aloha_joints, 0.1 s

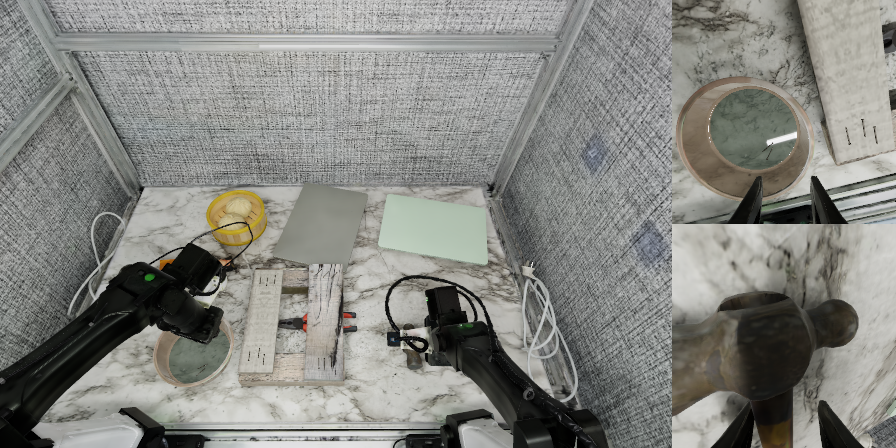R joints 9 63 26 -31 7 -80, 225 -295 30, 39 -9 -92, 92 -3 39, 45. L joints -28 71 59 -68 -2 -10, 203 202 136, 17 -5 -98, -30 -95 -1, 30. Camera -131 -64 872, 64 0 -77, 0 -100 0
[-0.486, 1.233, 1.037, -1.187, -0.028, -0.181, 0.33, 0.163, 1.099, 0.461, -0.544, 0.130, -1.404, 0.49]

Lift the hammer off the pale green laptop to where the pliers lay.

[-0.486, 1.233, 1.037, -1.187, -0.028, -0.181, 0.32, 0.183, 1.011, 0.567, -0.778, 0.141, -1.392, 0.50]
